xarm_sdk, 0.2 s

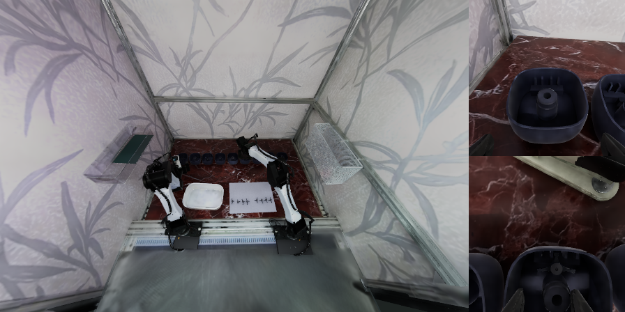R 516 -44 62, 49 -1 -87, 0 -100 1, 37. L 428 434 56, 93 18 -31, 19 -98 1, 91. Camera -140 32 867, 63 0 -78, 3 -100 2
right.set_servo_cartesian([515.8, -44.3, 62.3, 179.5, -29.4, 0.1])
right.set_gripper_position(338)
left.set_servo_cartesian([427.8, 434.1, 56.0, 179.1, -71.6, 11.9])
left.set_gripper_position(824)

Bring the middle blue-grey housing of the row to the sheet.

right.set_servo_cartesian([517.6, -50.3, 50.9, 180.0, -29.5, -0.2])
right.set_gripper_position(343)
left.set_servo_cartesian([417.4, 432.9, 67.7, 180.3, -72.8, 10.2])
left.set_gripper_position(815)
